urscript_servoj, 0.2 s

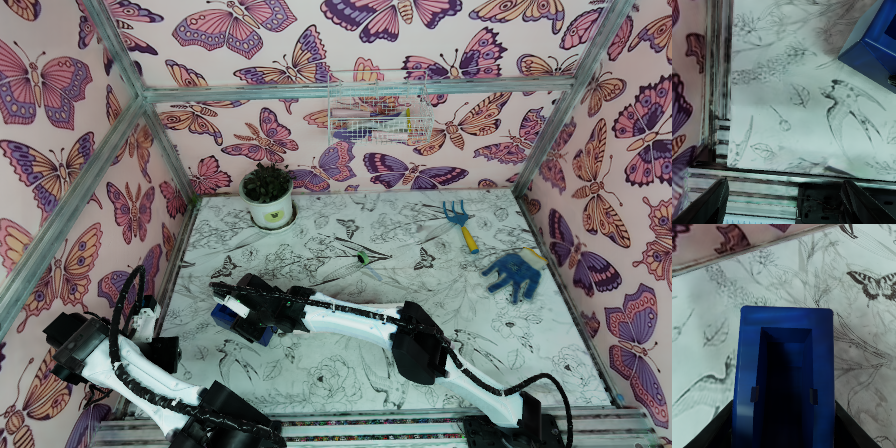R joints 68 148 133 -31 0 -1, 251 310 84, 26 65 -72, 93 -38 0, 59. L joints 62 62 58 -76 15 55, 129 446 166, 33 3 -94, 8 -100 0, 79. Camera -121 65 889, 64 0 -77, -2 -100 -2
servoj([1.1941, 2.5791, 2.3236, -0.5458, 0.0063, -0.0100]) # right
rq_move(89) # right
servoj([1.0744, 1.0810, 1.0202, -1.3262, 0.2694, 0.9667]) # left
rq_move(33) # left

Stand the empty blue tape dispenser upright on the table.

servoj([1.2004, 2.5910, 2.2703, -0.4742, 0.0155, -0.0055]) # right
rq_move(118) # right
rq_move(31) # left
